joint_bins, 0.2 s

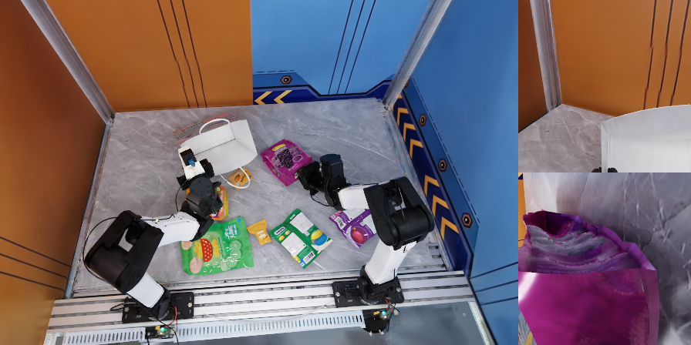R joints 15 103 39 27 -16 79, 405 -152 46, 68 46 -57, -48 -31 -82, 15. L joints -36 94 35 65 -61 4, 385 208 217, 90 43 5, 43 -90 0, 3. Camera -125 19 954, 51 -3 -86, -7 -100 -1

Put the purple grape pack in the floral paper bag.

128 128 128 128 129 128 22 128 128 128 128 128 128 0
